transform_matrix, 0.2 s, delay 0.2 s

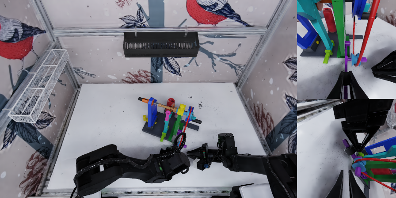R 210 -132 59, 24 88 -42, 70 15 70, 13. L 228 -49 83, 79 -29 -54, -35 -94 -2, 14. Camera -126 71 876, 65 0 -76, -1 -100 0
right matrix: -0.676 0.698 0.236 0.210 0.457 0.146 0.877 -0.132 0.578 0.701 -0.417 0.059; gripper: 0.013
left matrix: 0.501 -0.354 0.790 0.228 -0.205 -0.935 -0.289 -0.049 0.841 -0.017 -0.541 0.083; gripper: 0.014

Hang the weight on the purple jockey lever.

right matrix: -0.675 0.699 0.236 0.210 0.458 0.146 0.877 -0.132 0.579 0.700 -0.418 0.059
left matrix: 0.507 -0.367 0.779 0.227 -0.227 -0.930 -0.291 -0.047 0.831 -0.029 -0.555 0.079; gripper: 0.007
